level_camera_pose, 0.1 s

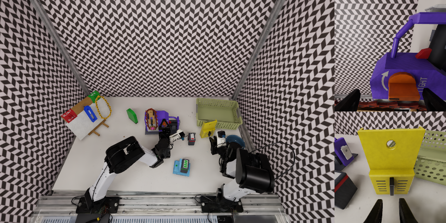R 272 807 443, -26 33 91, 96 1 27, 25. L -20 758 509, -4 -3 100, 2 100 3, 86. Camera 878, 0 78 63, 100 0 0
R568702361474533591596501527025 L495689377496497600502600503086

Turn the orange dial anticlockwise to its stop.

R568702361474533591596501527026 L496693377497499600500600501086
